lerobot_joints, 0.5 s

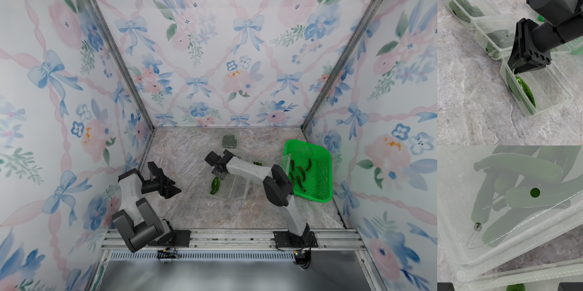R joints 52 127 104 -49 21 85, 320 74 32, 45 -1 -89, -52 -81 -26, 27. L joints 35 76 49 -75 65 78, 204 281 128, 45 -79 -41, -70 -60 39, 74. Camera -126 59 886, 62 1 -78, 1 -100 -1
{"right_j1.pos": 52.2, "right_j2.pos": 127.3, "right_j3.pos": 103.6, "right_j4.pos": -49.5, "right_j5.pos": 21.4, "right_j6.pos": 84.6, "right_grip.pos": 37, "left_j1.pos": 35.1, "left_j2.pos": 75.6, "left_j3.pos": 49.1, "left_j4.pos": -75.4, "left_j5.pos": 65.1, "left_j6.pos": 77.7, "left_grip.pos": 100}

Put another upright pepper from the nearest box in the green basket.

{"right_j1.pos": 51.8, "right_j2.pos": 127.9, "right_j3.pos": 101.8, "right_j4.pos": -47.7, "right_j5.pos": 21.1, "right_j6.pos": 83.0, "right_grip.pos": 40, "left_j1.pos": 35.1, "left_j2.pos": 75.6, "left_j3.pos": 49.1, "left_j4.pos": -75.4, "left_j5.pos": 65.1, "left_j6.pos": 77.7, "left_grip.pos": 100}
